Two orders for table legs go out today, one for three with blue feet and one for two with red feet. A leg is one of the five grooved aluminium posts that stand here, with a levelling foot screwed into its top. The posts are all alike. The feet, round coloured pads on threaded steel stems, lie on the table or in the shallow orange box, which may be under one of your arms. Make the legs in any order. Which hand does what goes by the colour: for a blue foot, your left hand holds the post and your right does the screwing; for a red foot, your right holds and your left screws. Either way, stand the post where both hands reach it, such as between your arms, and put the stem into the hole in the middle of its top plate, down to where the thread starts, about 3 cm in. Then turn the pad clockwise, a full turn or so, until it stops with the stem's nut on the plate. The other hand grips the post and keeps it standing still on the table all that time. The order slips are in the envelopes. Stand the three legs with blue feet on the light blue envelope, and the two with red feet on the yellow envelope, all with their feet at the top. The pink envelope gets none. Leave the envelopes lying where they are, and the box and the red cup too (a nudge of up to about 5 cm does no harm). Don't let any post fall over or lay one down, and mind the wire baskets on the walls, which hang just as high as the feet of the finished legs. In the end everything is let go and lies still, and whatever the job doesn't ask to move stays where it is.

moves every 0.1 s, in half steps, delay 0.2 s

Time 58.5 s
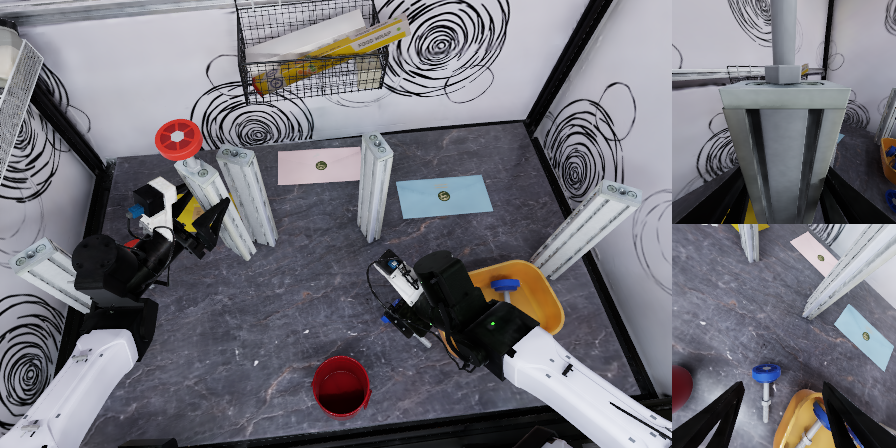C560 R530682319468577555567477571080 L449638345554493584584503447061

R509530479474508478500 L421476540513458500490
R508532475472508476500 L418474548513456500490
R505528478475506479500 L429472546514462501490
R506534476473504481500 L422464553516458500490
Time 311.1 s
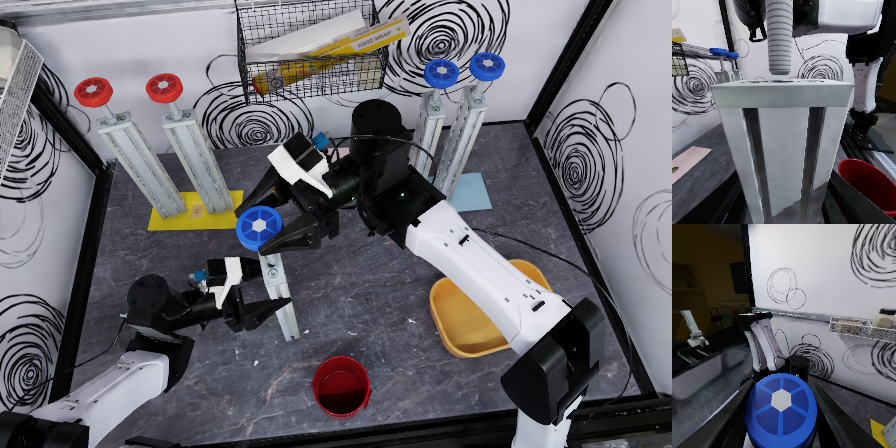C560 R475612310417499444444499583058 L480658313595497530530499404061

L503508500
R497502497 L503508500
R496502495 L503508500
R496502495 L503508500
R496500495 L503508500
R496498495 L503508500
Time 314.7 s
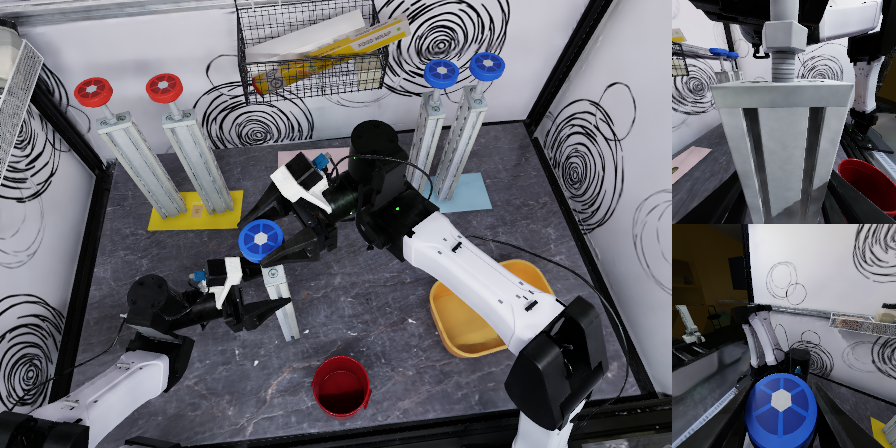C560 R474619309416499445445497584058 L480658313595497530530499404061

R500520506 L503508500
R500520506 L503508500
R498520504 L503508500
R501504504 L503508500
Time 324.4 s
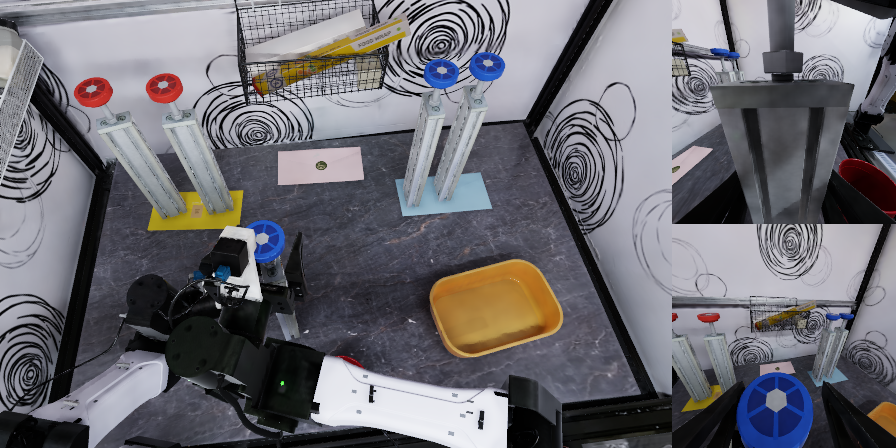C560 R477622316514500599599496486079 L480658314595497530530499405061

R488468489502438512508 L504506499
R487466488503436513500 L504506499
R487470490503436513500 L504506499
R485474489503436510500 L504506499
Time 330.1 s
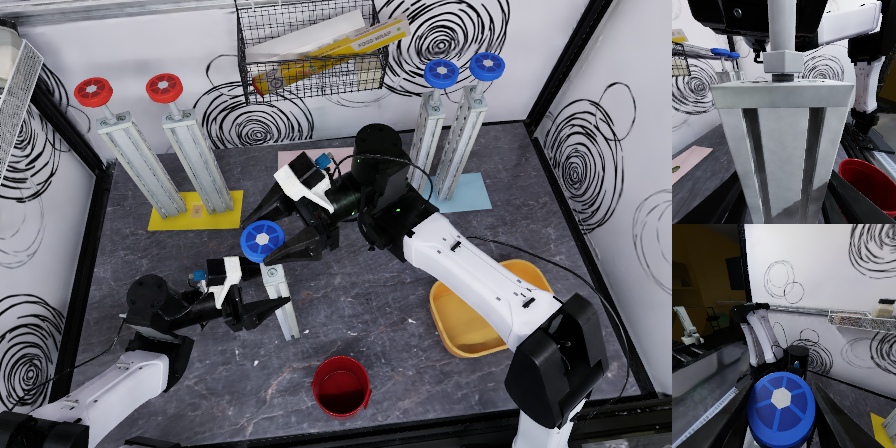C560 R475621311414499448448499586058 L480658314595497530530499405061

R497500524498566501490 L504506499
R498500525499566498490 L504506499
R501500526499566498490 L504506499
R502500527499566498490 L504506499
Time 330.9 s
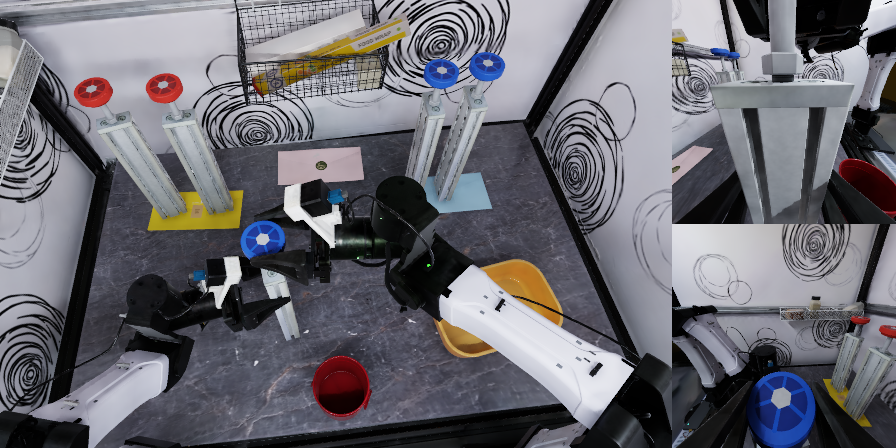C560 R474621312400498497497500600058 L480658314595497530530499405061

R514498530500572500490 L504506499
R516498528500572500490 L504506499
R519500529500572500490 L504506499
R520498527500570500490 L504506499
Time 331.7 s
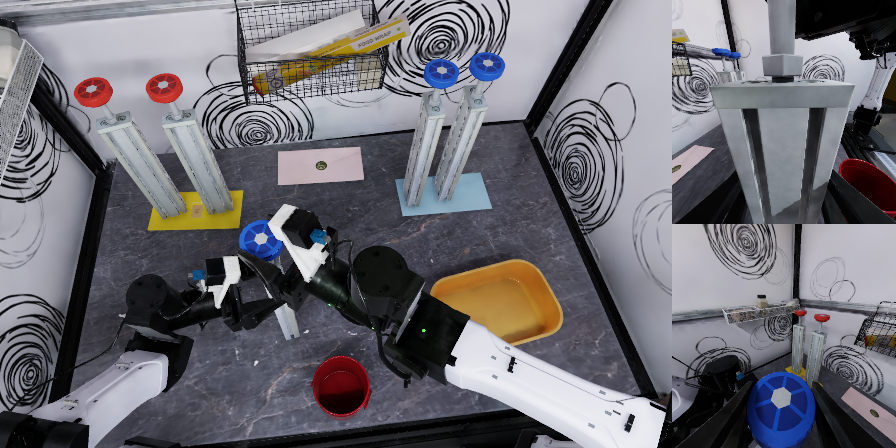C560 R474621314416499555555501584058 L479658314595497531531499405061

R529500522500570500490 L506506498
R529500522500570500490 L507506499
R530500520500570500490 L506506500
R531500518499570498490 L506506500
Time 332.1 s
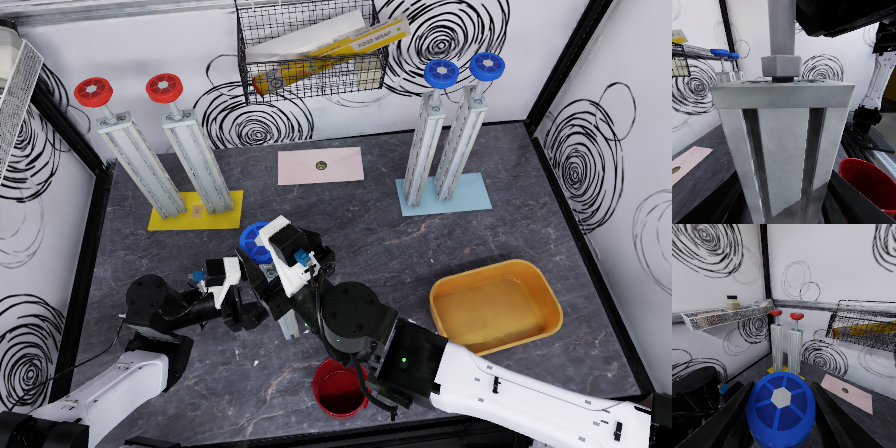C560 R475621314433499574574501567058 L480658314595497530530500405061

R531500516499570498490 L504506499
R533500511499570498490 L506506498
R533500509499570498490 L506506498
R535500507499568498490 L506506498
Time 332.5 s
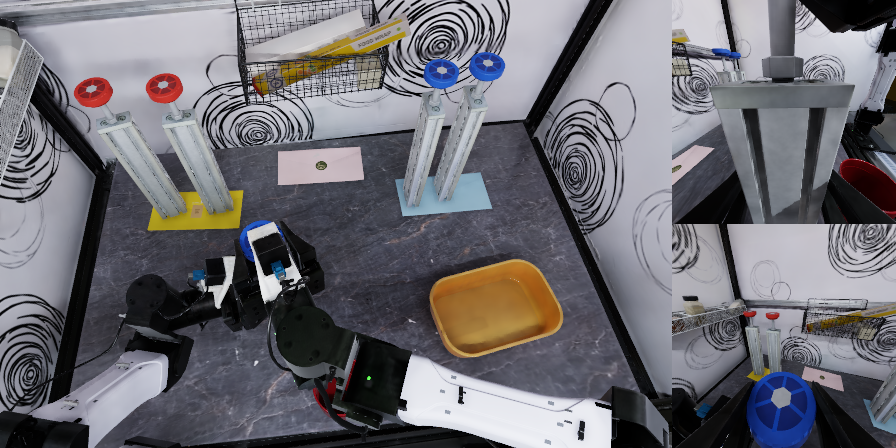C560 R475621315460499592592501540058 L479658314595497531531499405061

R535500504499568498490 L506506498
R525500502499560498490 L506506498
R518500500499554498490 L506506498
R512500498499548498490 L506506498
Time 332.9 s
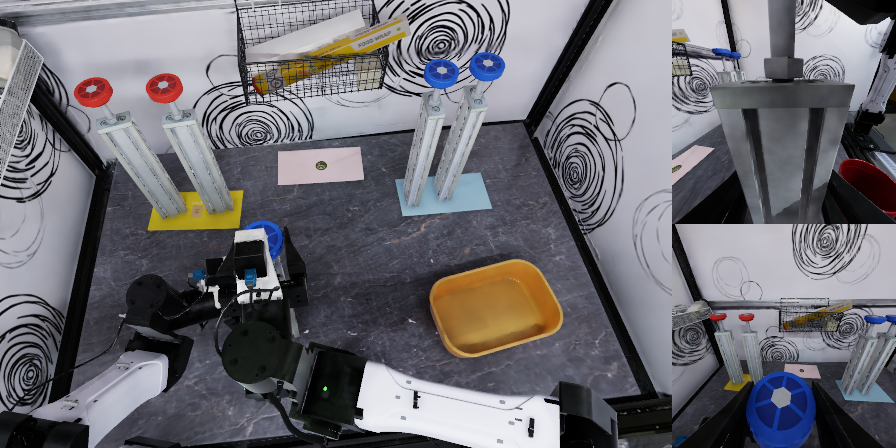C560 R476621315489500599599501511058 L479658314595497531531499405061

R510500497499534498490 L507506496
R509500498500520500490 L507506496
R510500497500510500490 L506506495
R507500496500508500490 L506506495
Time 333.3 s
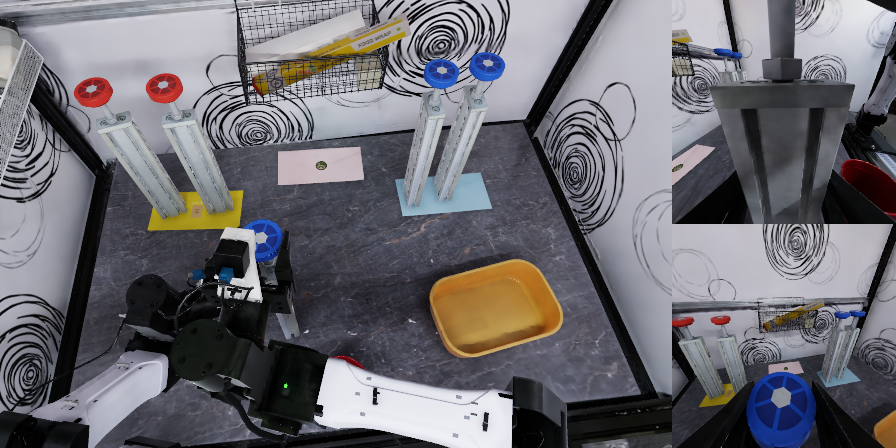C560 R476621316510500599599501490058 L479658314595497532532499405061

R507500496502506499490 L506506495
R507500496502506499490 L508506494
R509500498500506500490 L506506495
R506500498 L506506495
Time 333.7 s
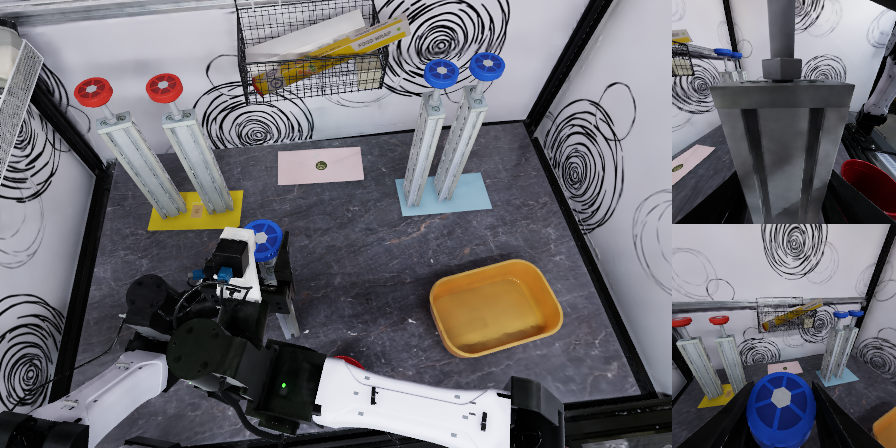C560 R476621316511500599599501489058 L479658314595497532532499405061

R507500499 L506506495
R507500499 L508506494
R507500499 L508506494
R507498499 L506506495
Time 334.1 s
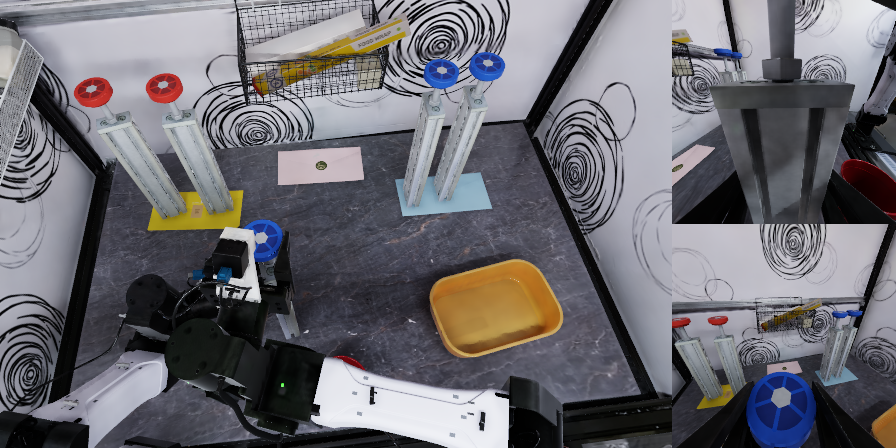C560 R476621316512500599599501488058 L479658314595497532532499405061

R507500499 L506506495
R506500498 L506506495
R504500499 L506506495
R504500499 L506506495
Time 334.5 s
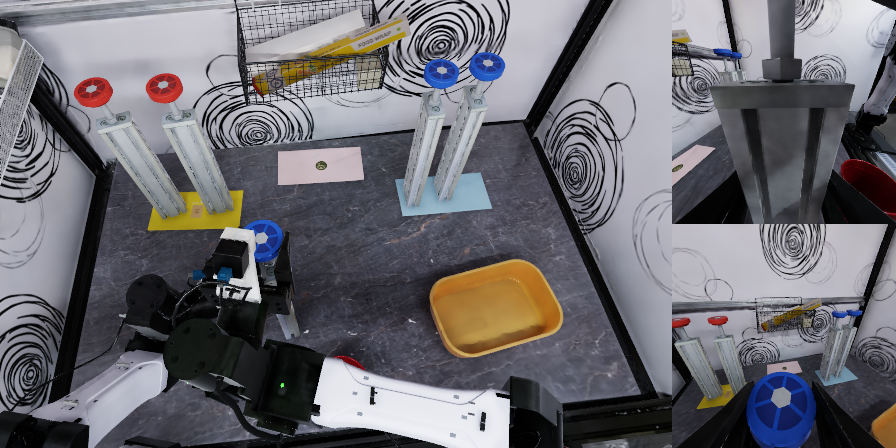C560 R477621315512500599599501488058 L479658314595497531531499405061

L506506495
L507506496
L507506496
L506506498
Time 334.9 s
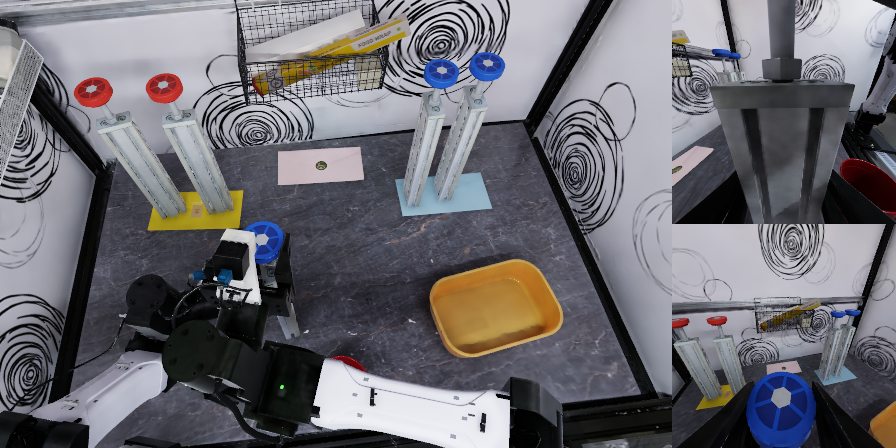C560 R477621315513500599599501487058 L479658314595497531531500405061

R500488500 L506506498
R500478500 L506506498
R500478500502500499522 L506506498
R501478502502500499522 L506506498
R498480501501498502518 L506506498
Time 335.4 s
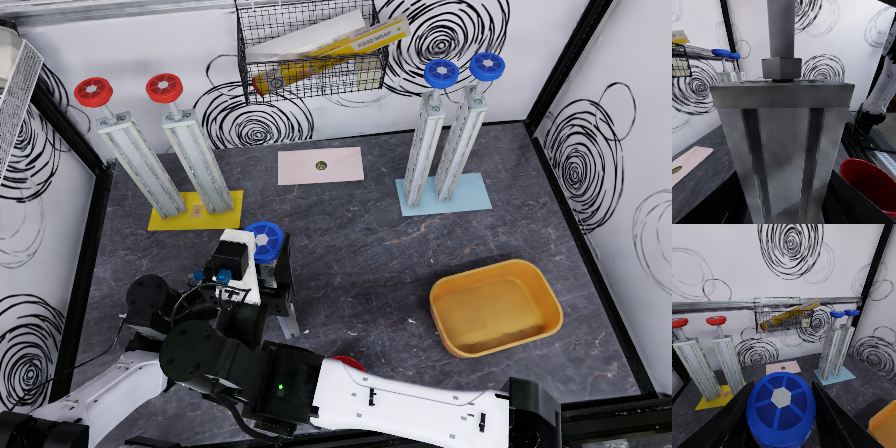C560 R477621315514500599599500486060 L480658314595497531531500405061

R490482503502492509500 L506506498
R485482504500488513500 L506506498
R483484504502486514500 L506506498
R483484504502486514500 L506506498
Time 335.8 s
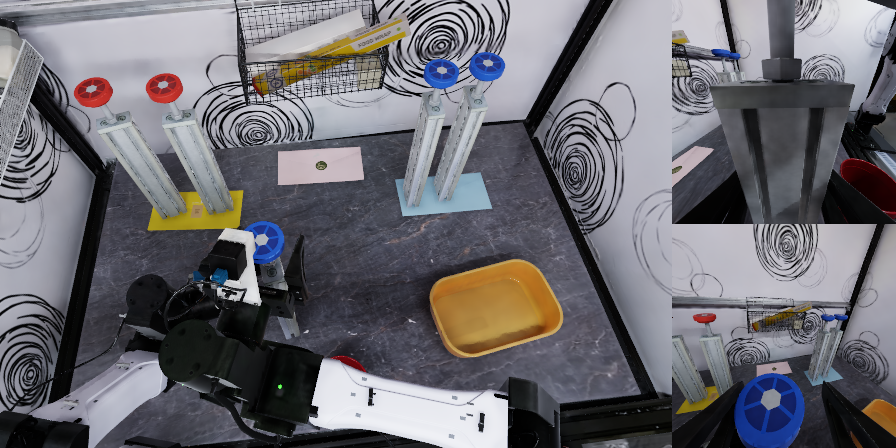C560 R479621315519499598598494481079 L480658314595497531531500405061

R473486505500472513500 L506506498
R466488503501458510500 L506506498
R473492499502446506513 L506506498
R485486497502442506513 L506506498
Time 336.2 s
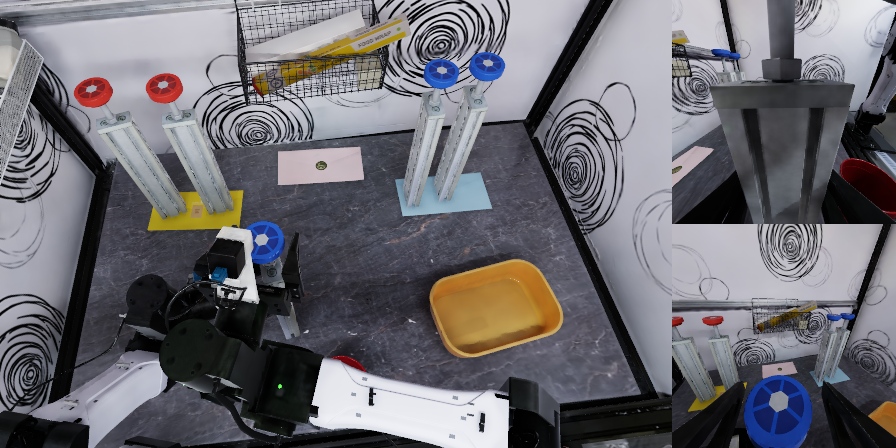C560 R477620315513500599599498487079 L480658314595497531531500405061

R491472495502440509507 L506506498
R489464493502438512500 L506506498
R488472489503436510500 L506506498
R484482484504436507500 L506506498
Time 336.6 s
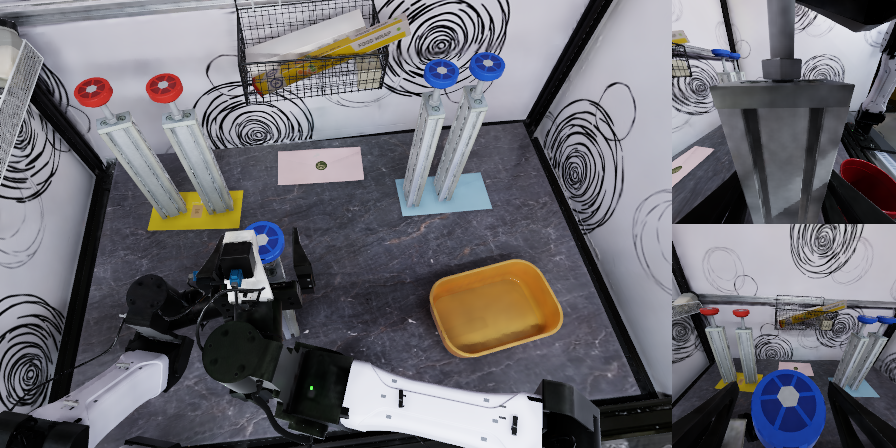C560 R475622316488501599599497512091 L480658314595497531531500405061

R483486483502434506500 L506506498
R480486480502434506500 L506506498
R484484477502434506500 L506506498
R484482474502434506500 L506506498
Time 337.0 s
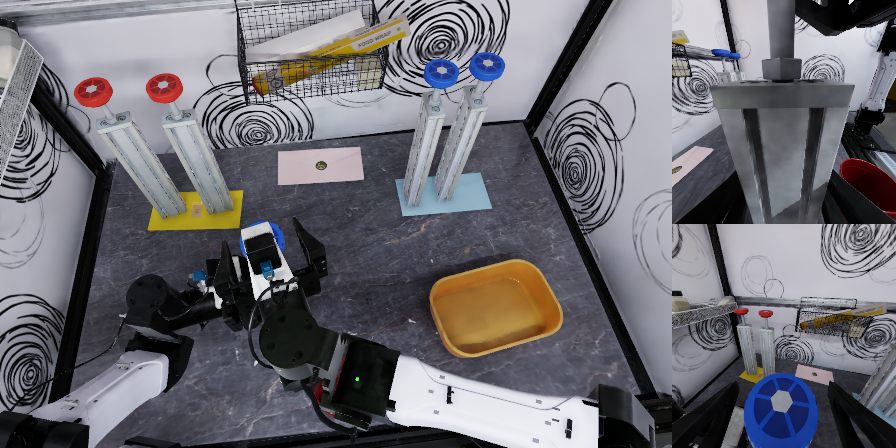C560 R475622316461501592592498539091 L480658314595497531531500405061

R484482472504432505500 L506506498
R484484469504432505500 L506506498
R486486465504430505500 L506506498
R486486462504430505500 L506506498
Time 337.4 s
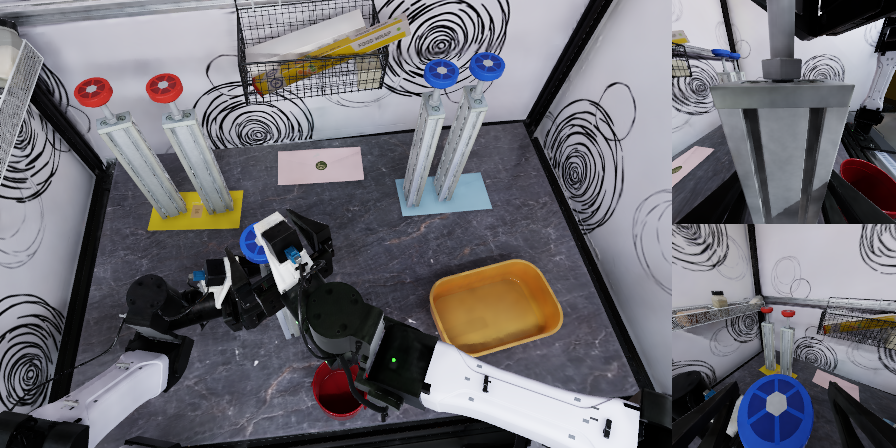C560 R475622316437502578578499563091 L480658314595497531531500405061

R488486461505430506500 L506506498
R491486458505430506500 L506506498
R494486455505430506500 L506506498
R494484453505428506500 L506506498
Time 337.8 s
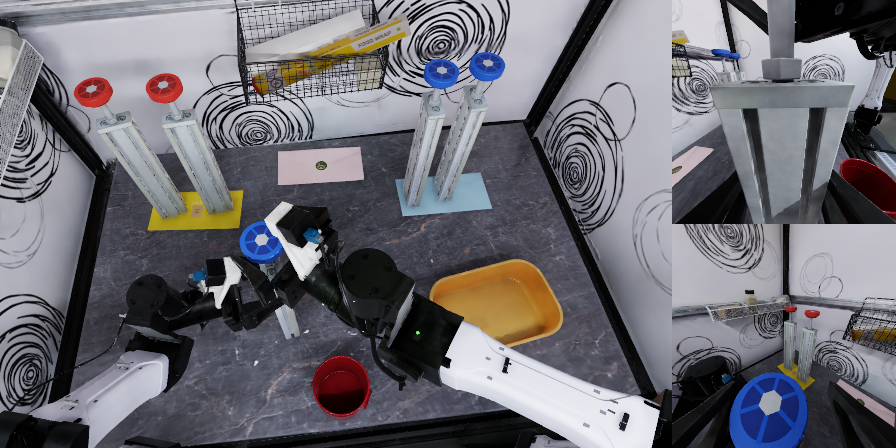C560 R474623316418502557557500582091 L480658314595497531531500405061

R494484453504428505500 L506506498
R494488455504428505500 L506506498
R491488458504430505500 L506506498
R493488461504430505500 L506506498
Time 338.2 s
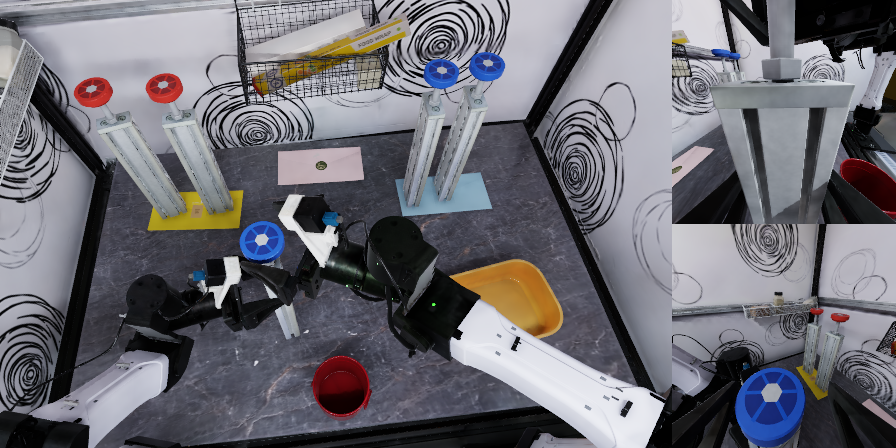C560 R475622315406501534534501594091 L480658314595497531531500405061

R496486467504436505500 L506506498
R498484476504442505500 L506506498
R499486480503448503500 L506506498
R500488482503460503500 L506506498
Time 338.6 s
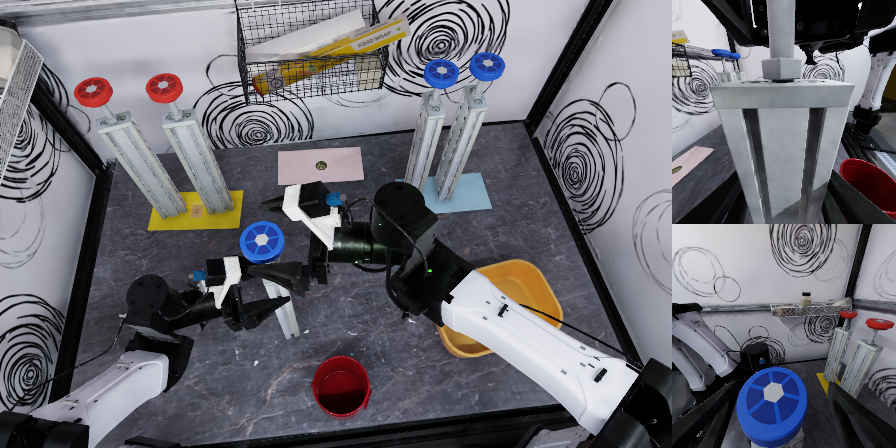C560 R474622314400500503503501600091 L480658314595497531531500405061

R502492480501472502500 L506506498
R503494479501482502500 L506506498
R500492484501490502500 L506506498
R499492490500494500500 L506506498
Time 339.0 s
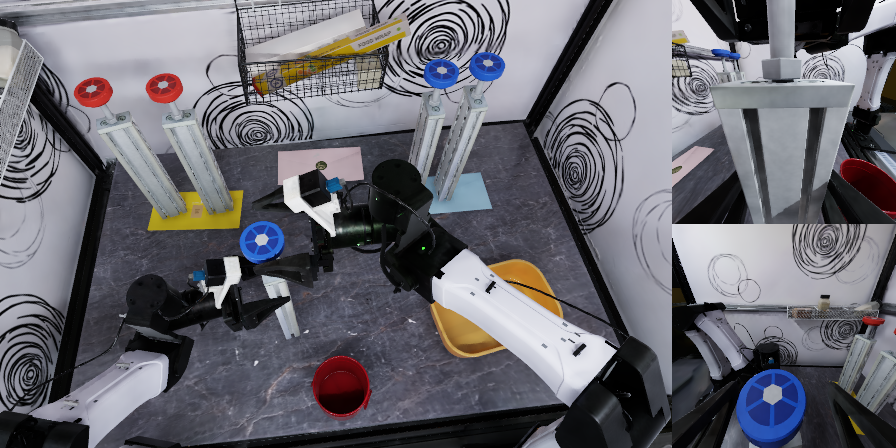C560 R474622314401499486486500599091 L480658314595497531531500405061

R499492493 L506506498
R499494496 L506506498
L506506498
R499506498 L506506498
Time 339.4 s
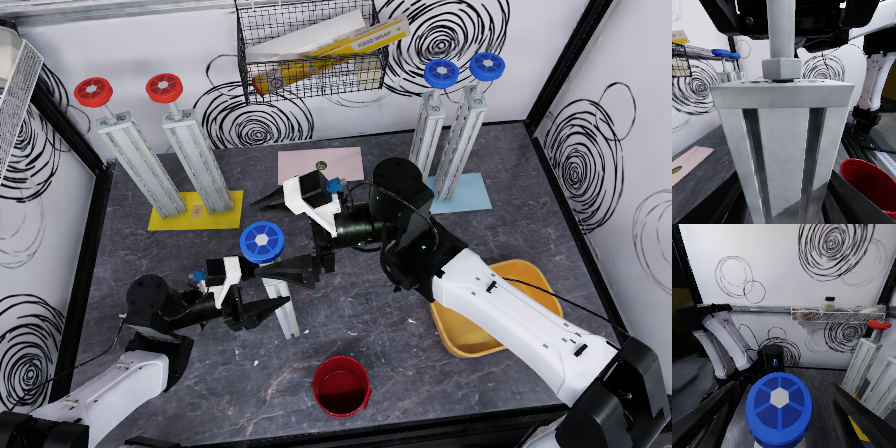C560 R474620312401499483483498599091 L480658314595497531531500405061

R498506501 L506506498
R498506501 L506506498
R498504501 L506506498
L506506498
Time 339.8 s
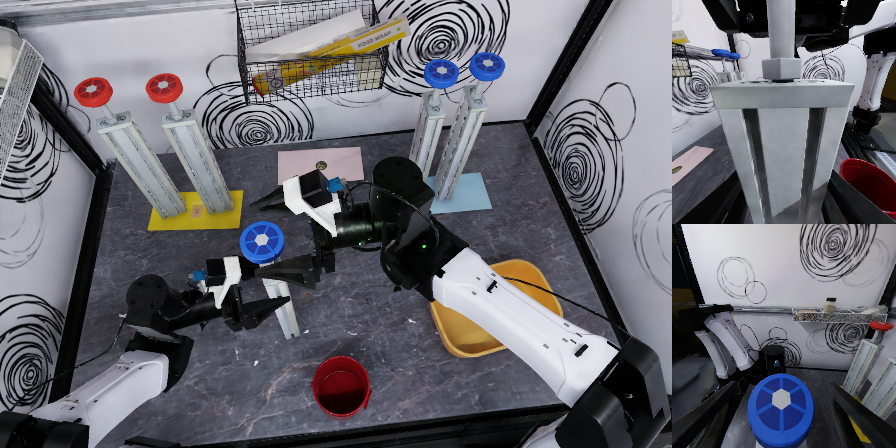C560 R474620312402499482482499598091 L480658314595497531531500405061

L506506498
L506506498
L506506498
R501498502501500502460 L506506498
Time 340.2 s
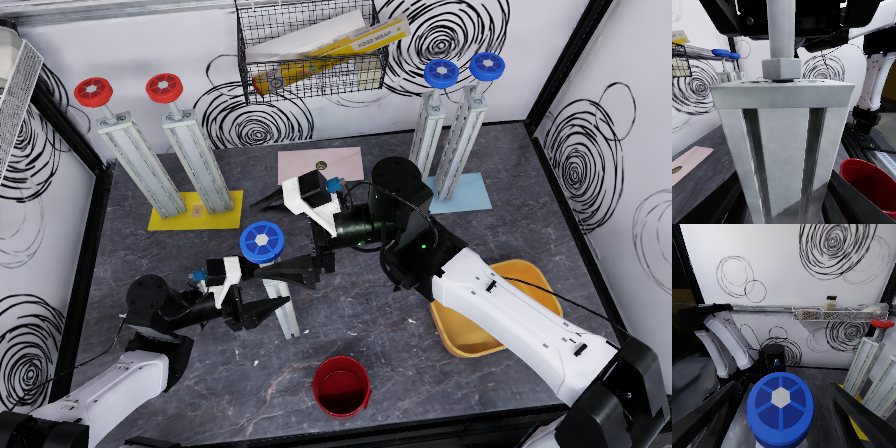C560 R474621312402499482482500598091 L480658314595497531531500405061

R500498500501500502460 L506506498
R500500500501500502465 L506506498
R500500500501500502481 L506506498
R501500502501500502481 L506506498
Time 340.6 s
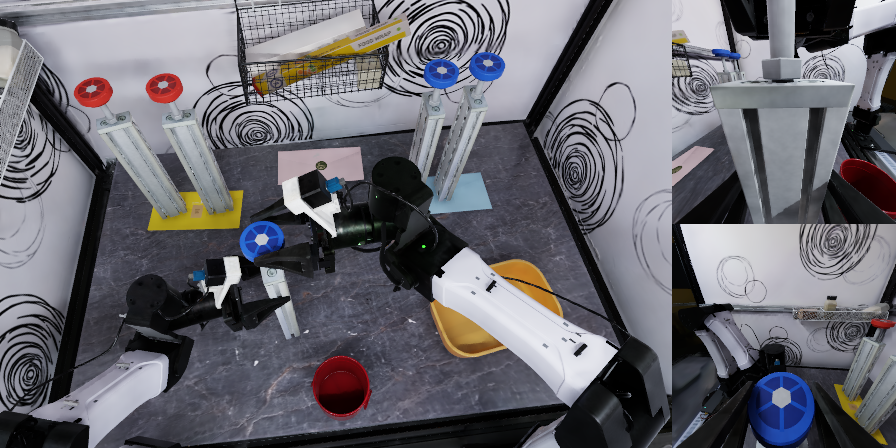C560 R474621312402499482482500598058 L480658314595497531531500405061

R500500500501500502481 L506506498
R498500510501516502490 L506506498
R497500521500532503490 L505506496
R501500523498548501490 L506506495
R504500523500558500490 L506506495
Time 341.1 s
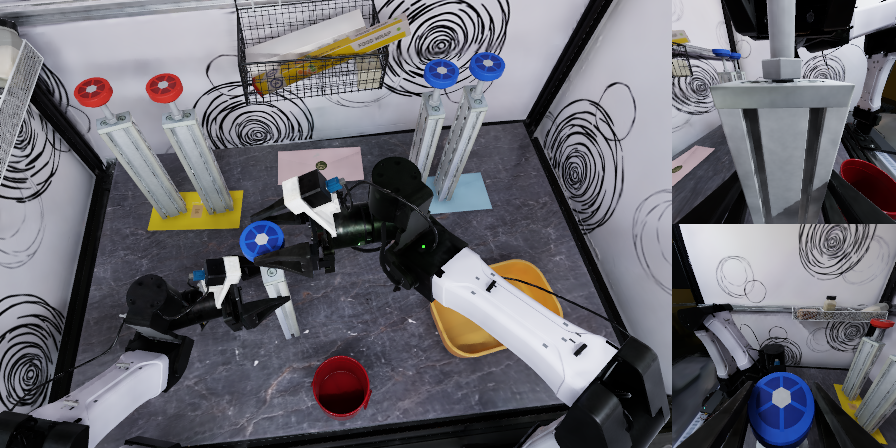C560 R474621312402499483483500598058 L479658314595497531531500405061

R505500522500566500490 L506506495
R507502520500566500490 L506506495
R508502522500568500490 L506506495
R511502522500566500490 L506506495
